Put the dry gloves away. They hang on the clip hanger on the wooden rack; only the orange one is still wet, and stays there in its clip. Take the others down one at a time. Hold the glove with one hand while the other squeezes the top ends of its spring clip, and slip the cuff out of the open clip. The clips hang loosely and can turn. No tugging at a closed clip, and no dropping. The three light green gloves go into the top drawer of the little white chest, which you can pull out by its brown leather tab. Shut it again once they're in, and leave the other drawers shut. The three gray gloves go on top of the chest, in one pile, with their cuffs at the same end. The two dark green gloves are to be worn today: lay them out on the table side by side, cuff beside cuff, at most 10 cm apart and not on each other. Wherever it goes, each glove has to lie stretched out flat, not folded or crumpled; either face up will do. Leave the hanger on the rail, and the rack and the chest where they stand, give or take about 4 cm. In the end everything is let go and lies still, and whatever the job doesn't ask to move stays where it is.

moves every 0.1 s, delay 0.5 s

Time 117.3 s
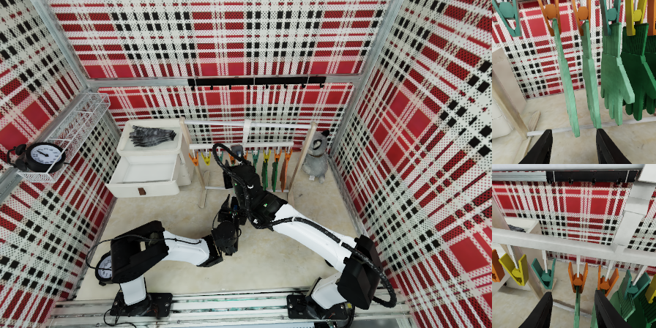C548 R492632374474516595597501526041 L492669363505499600599514495040

L501509499
L501509499
L501510499498500503500
L502510499498500503500
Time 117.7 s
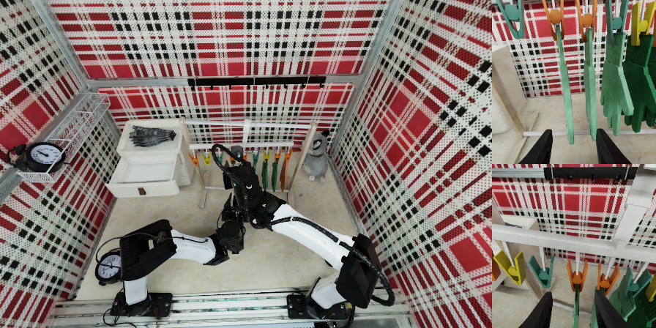C548 R492633375475517595597500525041 L494667364499497600600507501040

L502510499498500503500
L502510499498500504500
L501508499499500504500
L500505499
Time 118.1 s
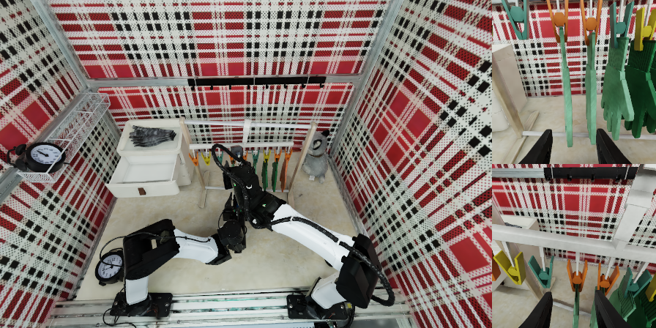C548 R492633375475517595597500525041 L494667364497496600600505503040

L500503499
hold
hold
hold
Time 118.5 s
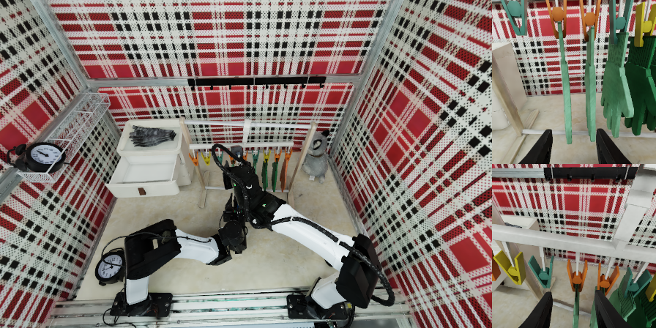C548 R492633375475517595597500525041 L495669364497497600600506503040

hold
L496500510500498499500
L494500521500495498500
L493499528501493497500
